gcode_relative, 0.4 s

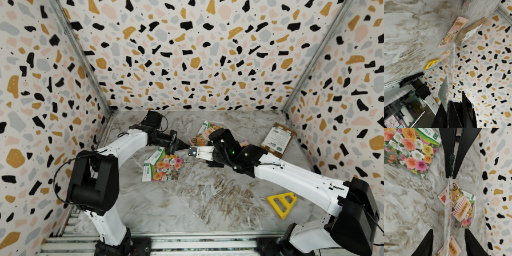R 325 -17 190, 61 34 -72, 79 -12 61, 39. L 354 66 178, 1 -90 -43, 73 -29 62, 4. Camera -55 61 795, 64 -2 -77, -1 -100 1

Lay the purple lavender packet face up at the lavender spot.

T1 G91 G1 X-9.6 Y-5.5 Z11.5 A0.1 B0.1 C-0.2 S40.2
T2 G91 G1 X-0.7 Y0.2 Z-1.9 A0.2 B0.8 C0.1 S0.0
